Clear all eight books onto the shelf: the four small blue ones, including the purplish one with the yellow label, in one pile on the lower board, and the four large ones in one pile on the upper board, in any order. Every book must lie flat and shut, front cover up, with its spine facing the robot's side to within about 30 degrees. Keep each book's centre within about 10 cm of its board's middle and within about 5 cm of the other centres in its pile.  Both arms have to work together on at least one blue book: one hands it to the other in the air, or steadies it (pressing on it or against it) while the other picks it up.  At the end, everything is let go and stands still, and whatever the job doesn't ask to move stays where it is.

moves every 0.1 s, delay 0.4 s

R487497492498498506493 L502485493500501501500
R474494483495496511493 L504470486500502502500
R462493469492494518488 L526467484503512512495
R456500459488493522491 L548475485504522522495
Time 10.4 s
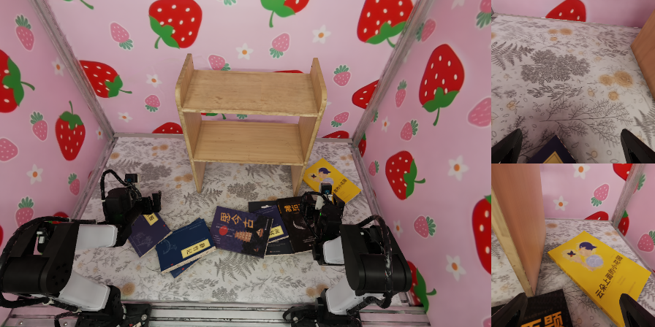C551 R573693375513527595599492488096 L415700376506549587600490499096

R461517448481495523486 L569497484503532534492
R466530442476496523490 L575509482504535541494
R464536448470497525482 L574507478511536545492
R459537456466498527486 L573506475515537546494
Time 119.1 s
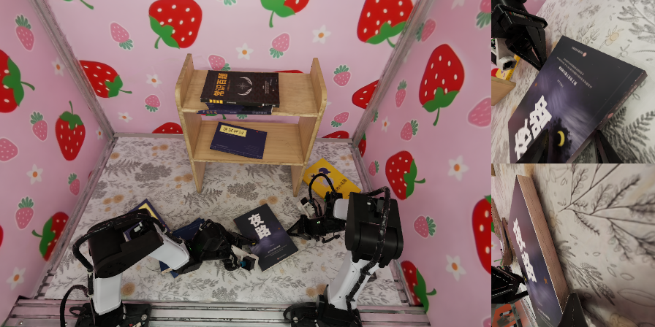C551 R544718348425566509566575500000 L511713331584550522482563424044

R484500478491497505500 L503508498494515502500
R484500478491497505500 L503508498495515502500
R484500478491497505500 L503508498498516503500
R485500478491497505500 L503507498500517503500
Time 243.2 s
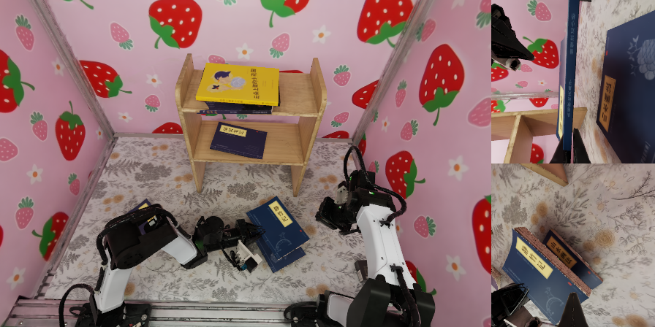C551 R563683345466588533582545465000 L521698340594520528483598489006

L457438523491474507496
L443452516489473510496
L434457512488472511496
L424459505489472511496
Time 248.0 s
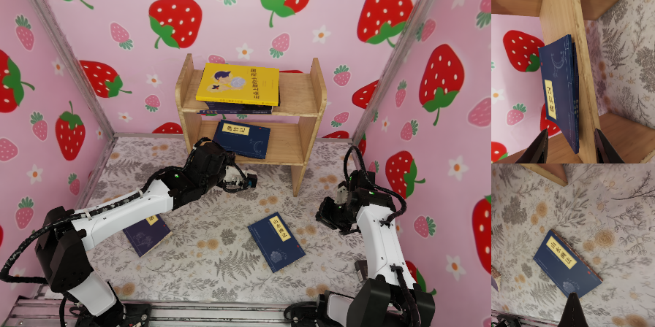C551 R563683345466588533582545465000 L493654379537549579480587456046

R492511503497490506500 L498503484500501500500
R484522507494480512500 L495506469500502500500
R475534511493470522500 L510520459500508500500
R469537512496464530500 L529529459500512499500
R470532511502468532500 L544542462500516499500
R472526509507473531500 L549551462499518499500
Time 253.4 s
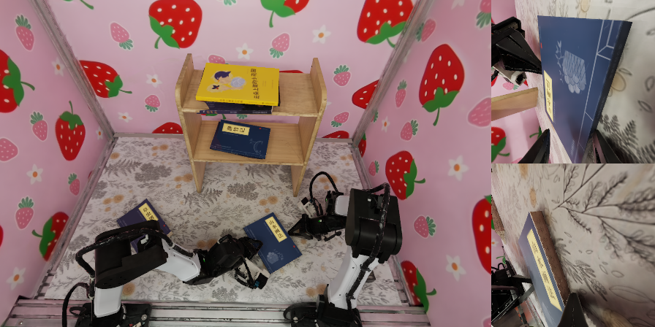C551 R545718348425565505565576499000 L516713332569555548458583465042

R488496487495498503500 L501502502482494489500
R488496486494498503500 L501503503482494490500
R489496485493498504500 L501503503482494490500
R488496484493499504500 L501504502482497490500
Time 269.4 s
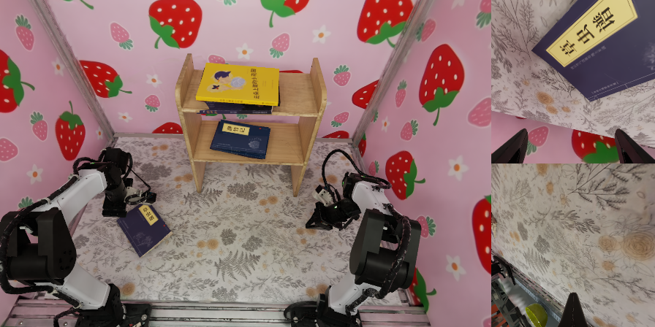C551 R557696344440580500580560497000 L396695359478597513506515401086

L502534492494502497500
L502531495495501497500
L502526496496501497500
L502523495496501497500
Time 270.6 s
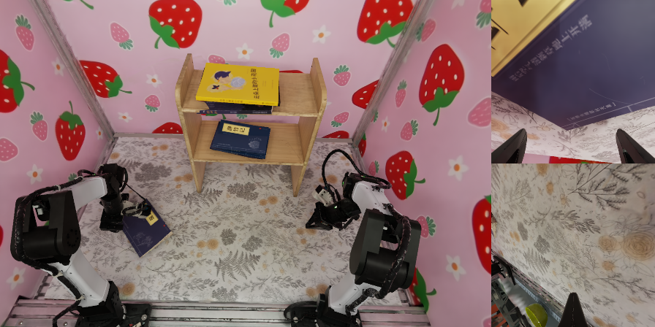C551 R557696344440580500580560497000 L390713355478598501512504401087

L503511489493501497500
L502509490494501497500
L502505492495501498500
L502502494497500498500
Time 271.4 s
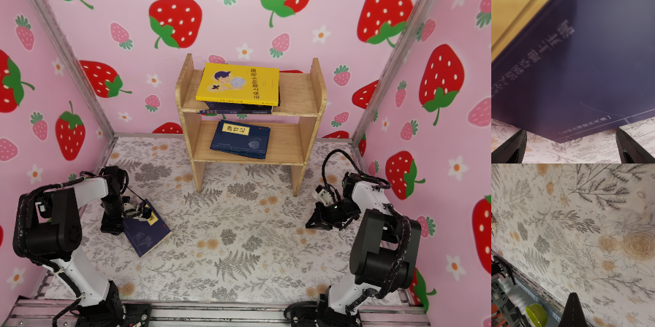C551 R557696344440580500580560497000 L390715353480598497511499401087

hold
hold
L508500503501501501500
L517499505501502501500
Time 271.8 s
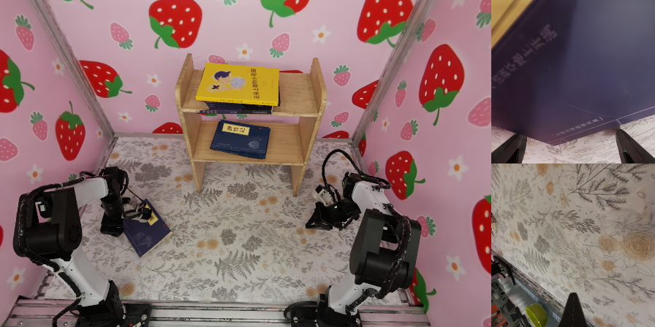C551 R557696344440580500580560497000 L391716352481598496511498401087

L525500505501502500500
L530500503
L530500500500500499500
L531500498500500498500
L536500496
L540500495500500497500
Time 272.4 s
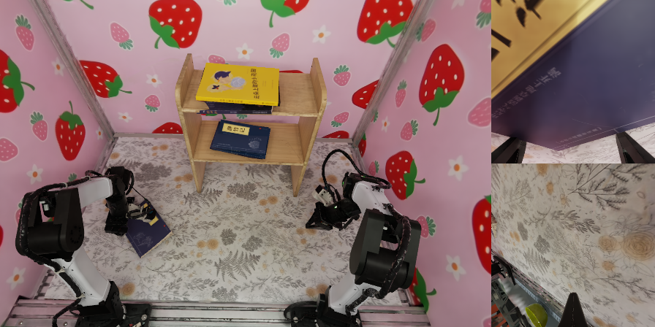C551 R557696344440580500580560497000 L396716354481598497507498400087

L545500494500501496500
L548500493501500496500
L549500492501500495500
L550499491500499495500
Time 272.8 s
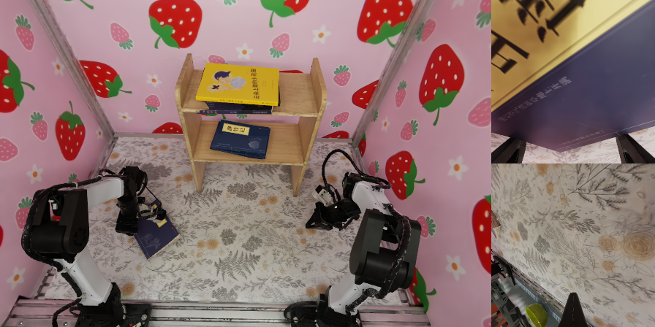C551 R557696344440580500580560497000 L406716353481598497504498400087

L549499491500499495500
L548499491500499495500
L549498493501499495500
L550498495501499495500
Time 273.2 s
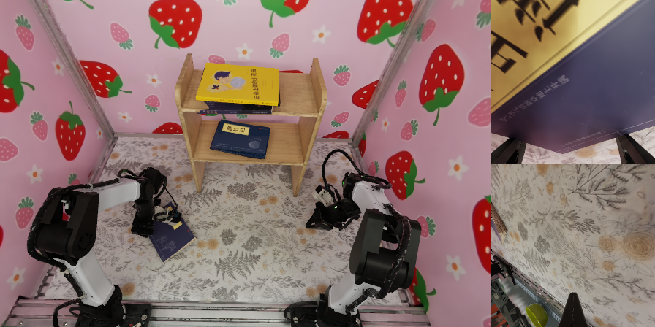C551 R557696344440580500580560497000 L419716352484599498500498400087

L551498496501499495500
L551498495501499495500
L551497495501499495500
L550497494501499495500
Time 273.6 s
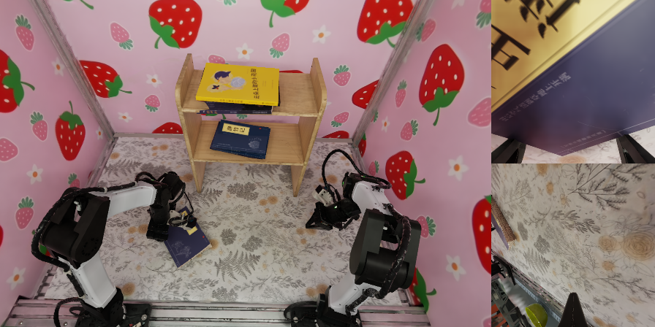C551 R557696344440580500580560497000 L435716348487599498496497400087

L551497494501499494500
L551498492501499494500
L551497492501500494500
L551497491501500495500
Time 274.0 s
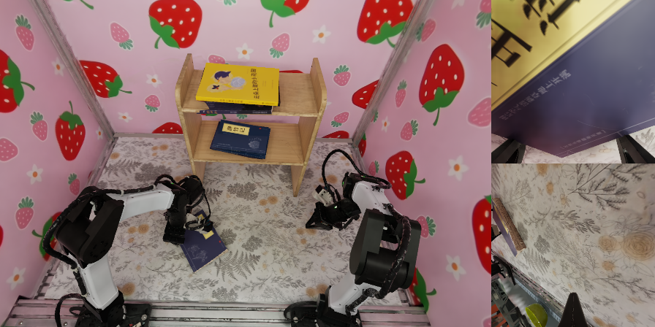C551 R557696344440580500580560497000 L450716345490599498493497400087

L551497491500500495500
L551497491500500495500
L551497490500500495500
L551497488500500494500
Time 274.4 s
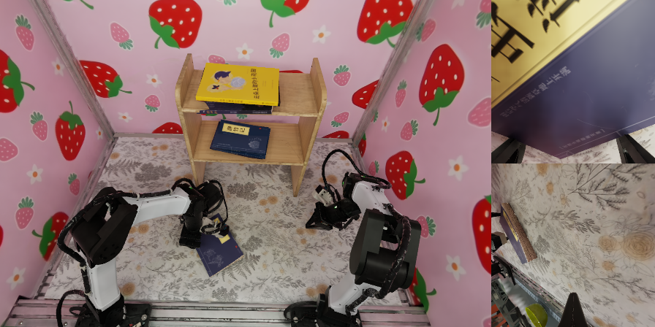C551 R557696344440580500580560497000 L463716343493600498490498401087

R482506503501500503500 L543497489500499495500
R465511506502500506500 L536497491500499496500
R444516503502500510500 L523498495500498497500
R433516501502499513500 L514500498500498497500
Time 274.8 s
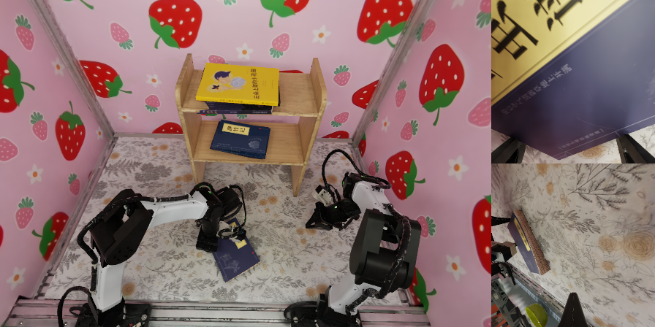C551 R557696344440580500580560497000 L479716339496600498486498401087

R436511499503500514500 L503496500501498498500
R442505500503501514500 L497492502
R452501498503501513500 L497479501
R458499496502501512500 L498467500
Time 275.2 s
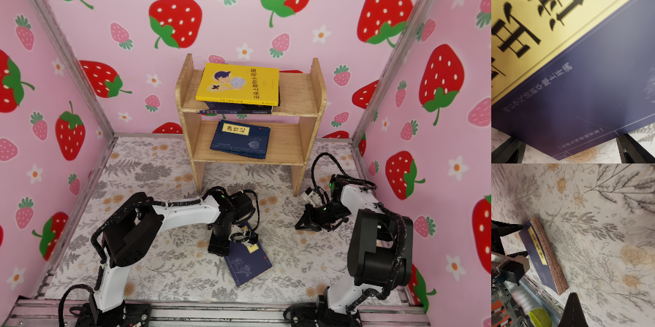C551 R542701343435576497576565498000 L486716337498600497486497401088

R473498499502501509500 L501457498507504494493
R485497502502501506500 L506451498514508489493
R494497505503501503500 L508460493523515484487
R497498503502501502500 L509474488531521482491
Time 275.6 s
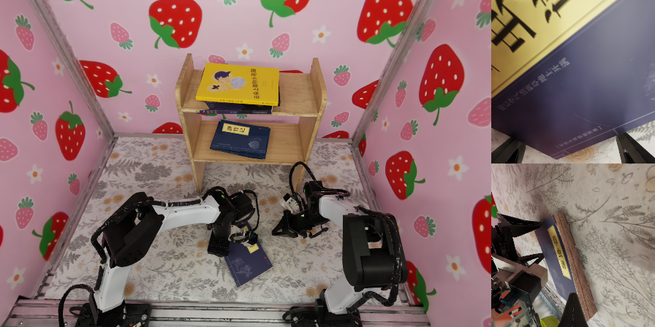C551 R526704340426567496567574500000 L484715336496600496486495401088

R498499501 L514485488536525480486
R498499500 L521485495540526477491
L527479503542526473486
L531473505544526470490
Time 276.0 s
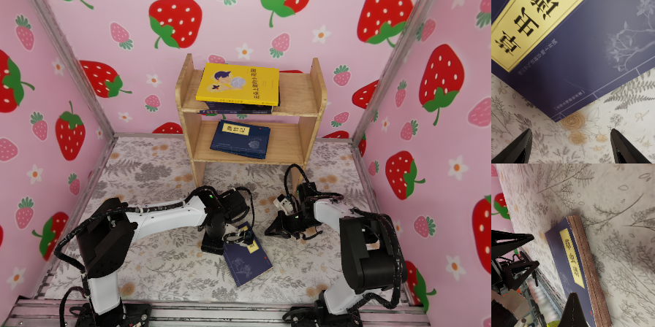C551 R523703341423564497564577499000 L483706332505600506478507403074

L532469505543525470487
L533466503542523469492
L533464504537520471491
L532462504533517472494
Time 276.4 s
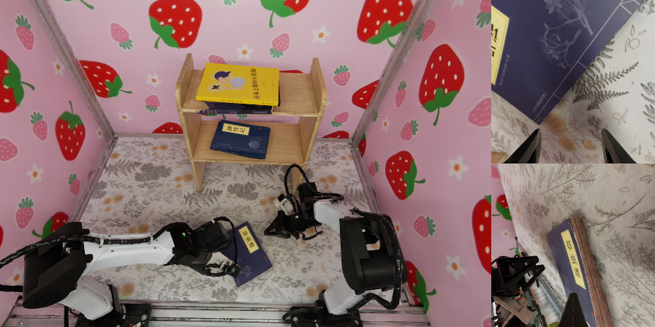C551 R522703341423563497563577499000 L479709322524593528455536418056

L530459508525510476500
L527459510518505480500
L523462510513502484500
L517470508509500487500
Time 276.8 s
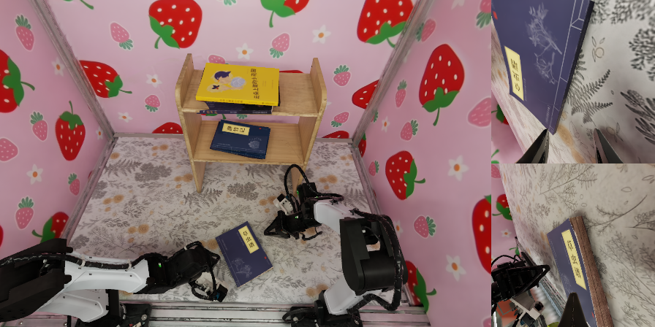C551 R522703341423563498563577499000 L481711318551574544446568450041

L513475506507499489500
L511478505506499490500
L509481504505499492500
L506485504504499493500
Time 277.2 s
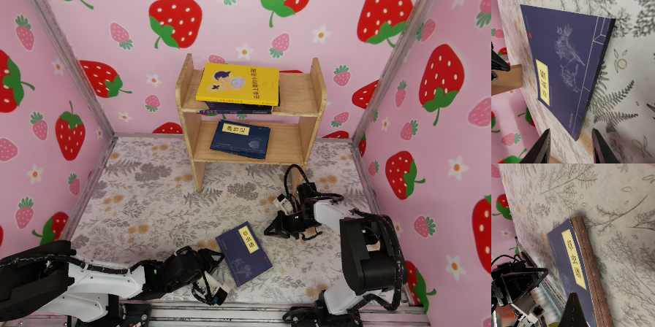C551 R522703341423563498563577499000 L485707319560564548450577461041

L503491502502499496500
L501496501
hold
hold
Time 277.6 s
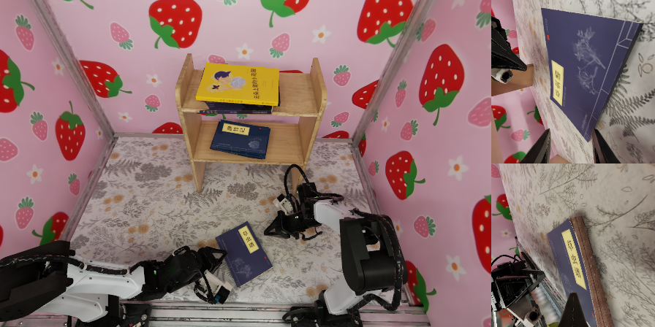C551 R522703341423563498563577499000 L487703320564558551455581464041

hold
hold
hold
hold
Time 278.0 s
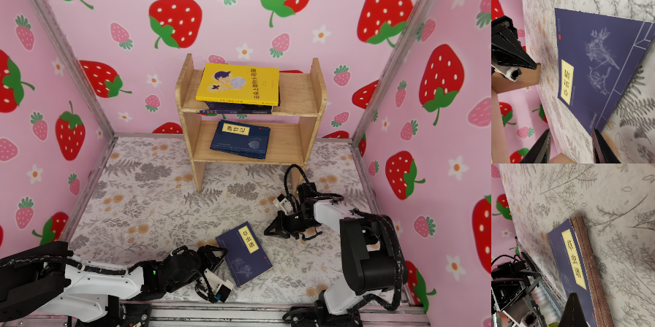C551 R522703341423563498563577499000 L488701321565555552458583465041

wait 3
R506488500 L495489495
R512476501 L491476491
R511476500501501500500 L495482495499503500500
R507481500501502500500 L500498502499504501500
R499502494499502500500 L503522505498504504500
R494519493498503500500 L504531505499504504500
R494530494498504500500 L506528503500504500500
R494532499499504500500 L506524503501503498500
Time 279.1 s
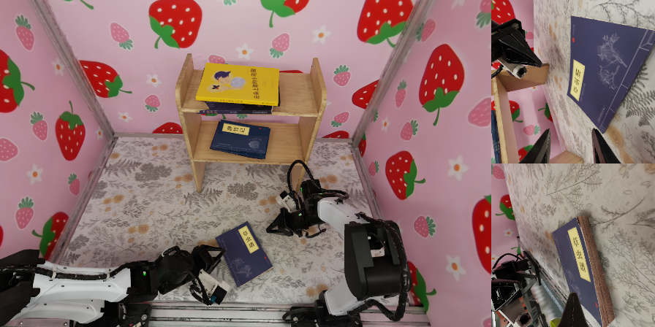C551 R524697341423563500563577501000 L486695319567553552459585466041

R497530508501503500500 L507516503502502495500
R499530511502503499500 L508511504503502494500
R500527510 L507507504503501494500
R500525507 L507504504503501495500
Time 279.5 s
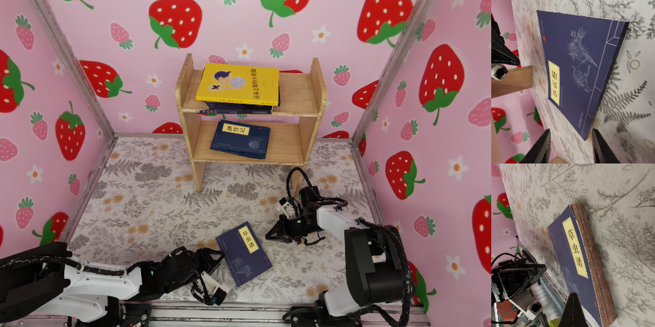C551 R523704336423563499563577497000 L485707319564560548452580464041

R500522507 L507502504502501495500
R501520506 L506503504502501496500
R501517506 L504503503501501498500
R501515505 L502503502
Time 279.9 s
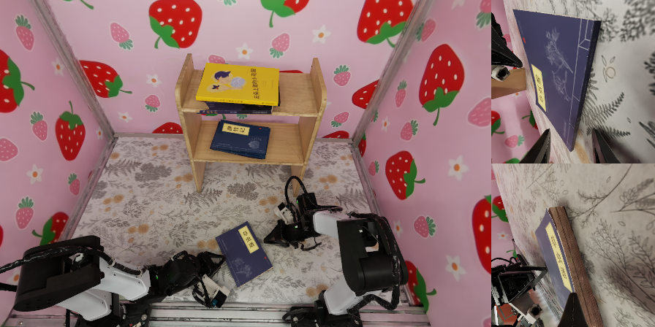C551 R522711337422563500563578497000 L486712319565559549453581465041

R502513503 L501502502
R502512502 L501503502
R502510502 L500503501
R502509501 L500503501
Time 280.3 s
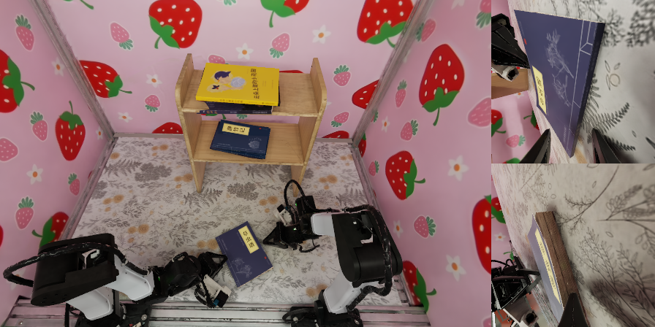C551 R522715338422563502563578498000 L487713320567556549456583466041

R502508501 L500503501
R502508500 L500503501
R502508500497501498500 L500503501
R502507500 L500502501
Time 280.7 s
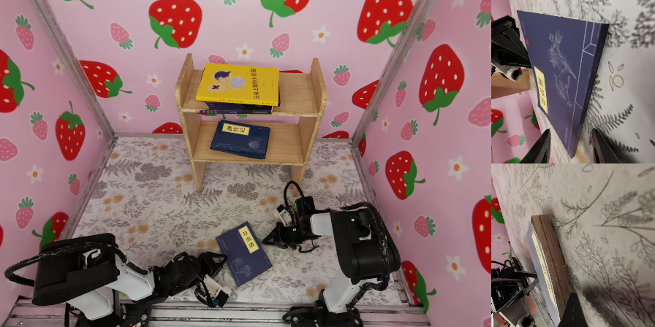C551 R522716339422562502562578499000 L487713320567556549456583466041

R502504501 L499502500
R501501502 L499502500
R501500502 L499502499
L499502500
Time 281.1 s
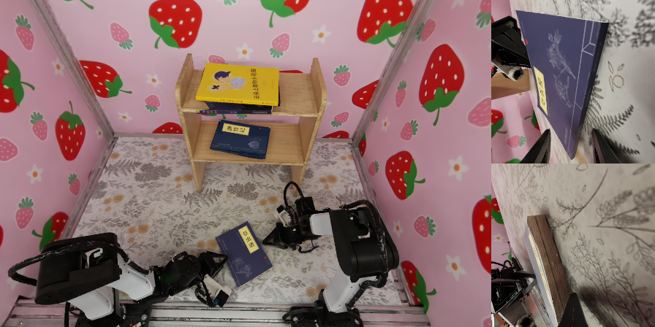C551 R522718338422563501563578497000 L487713320567555549456583466041

L499502500
L499502499
L499502499
L499502499
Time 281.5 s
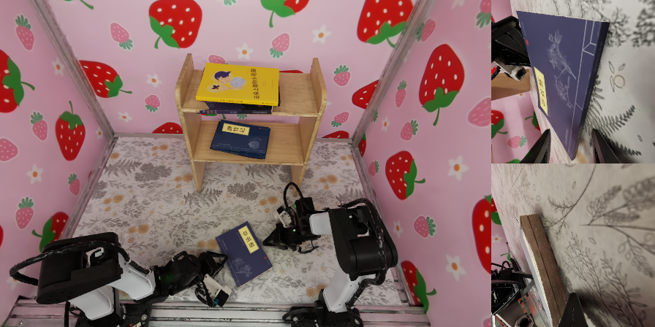C551 R522718338423564501564577496000 L487713320568555549456583467041

L499502499
L499502500
L499502499
R491498496 L499503499
R483497491 L500505500
R478497487 L500507500
R478497486 L499508499
R483497491 L498509499
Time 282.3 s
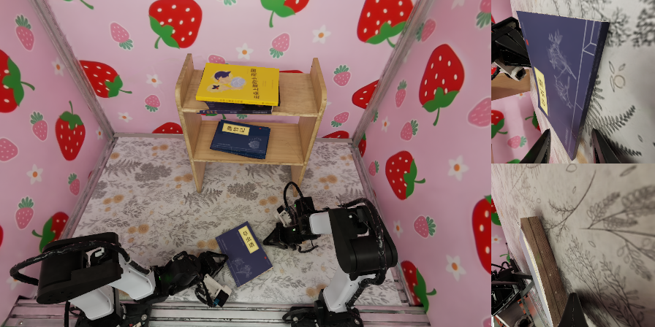C551 R522718339423564501564577496000 L487713320568555549456583467040

R484497491 L498510498
R486497488499499503500 L499510500495501500500
R488497484497497504500 L500510501491501498500
R490497481496496505500 L499510501487500496500
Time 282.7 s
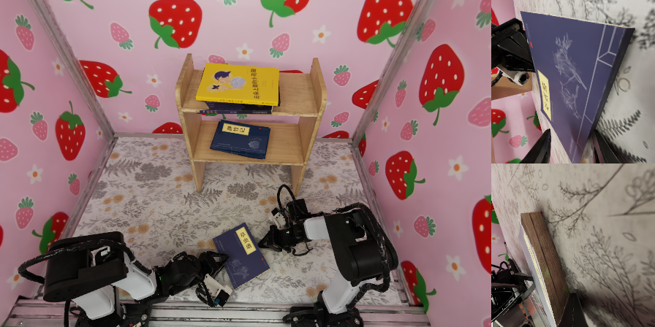C551 R517718337424565502565576497000 L488713321569553550458585467040

R490497479495495505500 L499510501485498495500
R490497477495494505500 L498510501483496495500
R490497477494494505500 L498510501482495495500
R490497476494494505500 L498511501482494494500
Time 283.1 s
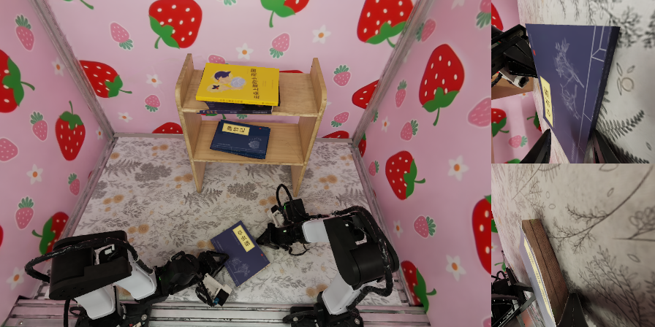C551 R516718340426567508567574497000 L488713321571552548461585466040

R490497475493494505500 L498511501481494495500
R490497475493494505500 L498511501481494495500
R490497475493494505500 L498512501481494495500
R490497474493494506500 L498512501481496495500
